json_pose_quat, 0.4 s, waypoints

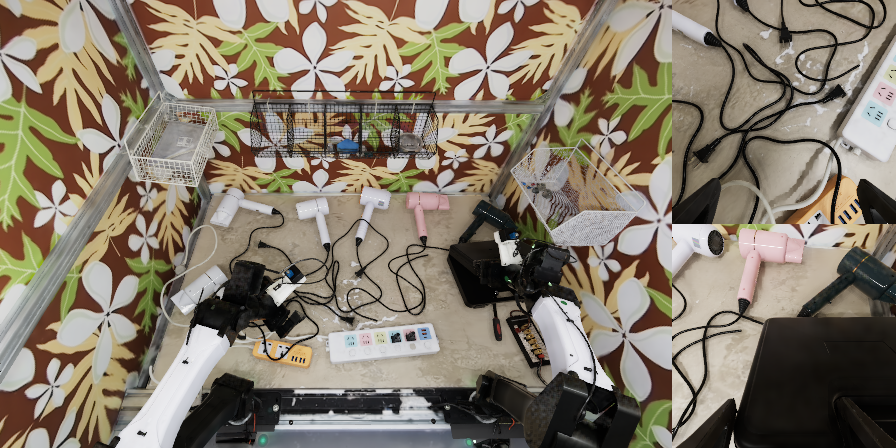R 324 -365 161, 74 9 -66, 11 -99 -1, 75. L 210 181 155, 39 -48 -78, -77 -64 1, 95. Camera -108 68 887, 62 -1 -78, -1 -100 0
{"right": {"position": [0.324, -0.365, 0.161], "rotation": [0.029, -0.911, -0.049, -0.409], "gripper": 0.075}, "left": {"position": [0.210, 0.181, 0.155], "rotation": [0.145, 0.856, -0.397, 0.297], "gripper": 0.095}}

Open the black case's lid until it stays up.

{"right": {"position": [0.369, -0.364, 0.198], "rotation": [0.014, -0.970, -0.036, -0.240], "gripper": 0.072}, "left": {"rotation": [0.146, 0.856, -0.398, 0.297], "gripper": 0.096}}
